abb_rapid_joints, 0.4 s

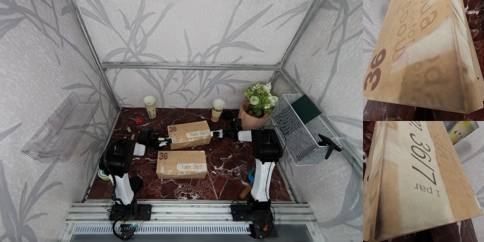R joints 2 124 69 9 -57 -86, 469 -146 57, 35 85 -39, 75 -1 66, 0. L joints -8 107 43 28 36 71, 412 147 56, 57 -67 -47, -74 -17 -65, 0. Camera -139 61 879, 65 -1 -76, 0 -100 1
T_ROB_R: MoveAbsJ [1.7,123.9,69.2,9.4,-56.9,-86.0], vmax, fine, tool0;
T_ROB_R: g_MoveTo 0.0;
T_ROB_L: MoveAbsJ [-8.1,107.0,43.2,28.3,36.0,70.6], vmax, fine, tool0;
T_ROB_L: g_MoveTo 0.0;

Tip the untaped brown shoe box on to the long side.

T_ROB_R: MoveAbsJ [4.5,123.7,68.9,10.8,-59.8,-84.8], vmax, fine, tool0;
T_ROB_L: MoveAbsJ [-10.6,107.1,44.5,31.3,38.7,69.5], vmax, fine, tool0;
